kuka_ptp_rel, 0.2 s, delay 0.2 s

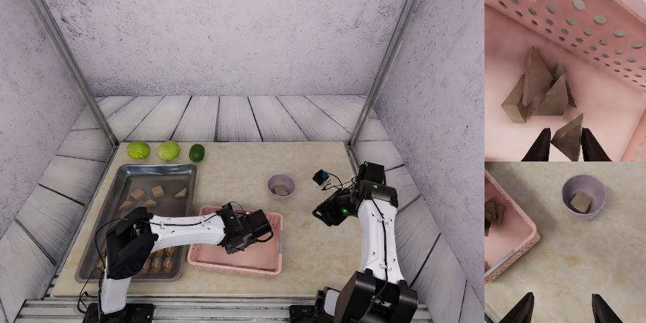R joints -19 70 64 -65 -29 -54, 266 -312 190, 43 37 -82, 64 -77 -1, 55. L joints -65 115 83 -46 -18 -86, 228 -59 50, 38 -7 -92, 34 -92 20, 27. Camera -166 -79 887, 67 2 -74, 1 -100 -2

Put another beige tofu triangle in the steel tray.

R: GRIP(55.4)
L: PTP_REL {A1 -0.14, A2 -0.24, A3 -0.15, A4 0.27, A5 -0.14, A6 -0.03}
L: GRIP(24.9)
